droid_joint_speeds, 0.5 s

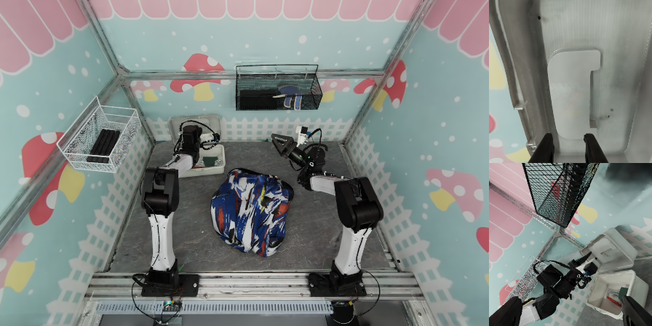R joints 12 114 65 66 -39 70, 497 -91 276, 60 77 21, 52 -17 -84, 84. L joints -5 128 94 20 -10 90, 651 278 184, 96 10 -25, -25 3 -97, 29. Camera -111 43 881, 62 -1 -78, 0 -100 1

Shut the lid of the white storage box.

[0.00, 0.00, 0.00, 0.00, 0.00, 0.00, 0.11, 0.00, 0.01, 0.01, 0.00, 0.00, 0.00, 0.68]
